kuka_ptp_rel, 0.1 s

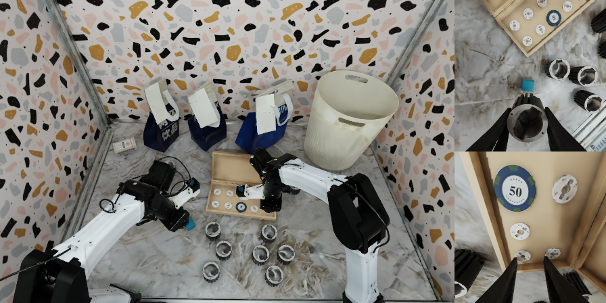R joints 32 118 85 -54 2 -50, 336 -103 25, 6 -1 -100, 99 -14 6, 43. L joints -18 76 52 -49 12 25, 251 185 104, 22 -29 -93, -72 -70 5, 50. Camera -109 53 868, 63 -1 -78, 0 -100 2

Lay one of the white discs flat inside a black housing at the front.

R: GRIP(42.2)
L: PTP_REL {A1 -3.40, A2 -2.00, A3 -1.37, A4 -0.16, A5 -1.29, A6 -3.19}
L: GRIP(35.5)
